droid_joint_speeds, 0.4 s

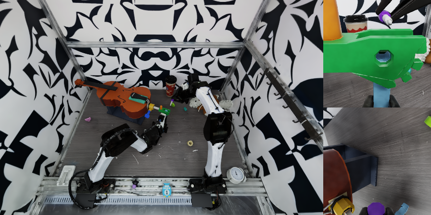R joints 9 120 114 -56 -36 36, 482 -129 194, 29 64 -71, -20 -69 -70, 15. L joints -53 128 56 75 -30 3, 386 -71 115, 92 -39 1, -39 -92 -4, 13. Camera -137 -39 897, 61 -1 -79, 0 -100 1

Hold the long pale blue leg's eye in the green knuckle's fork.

[0.03, -0.14, -0.30, 0.17, 0.02, 0.11, 1.00, 0.00, 0.00, 0.00, 0.00, 0.00, 0.00, 1.00]
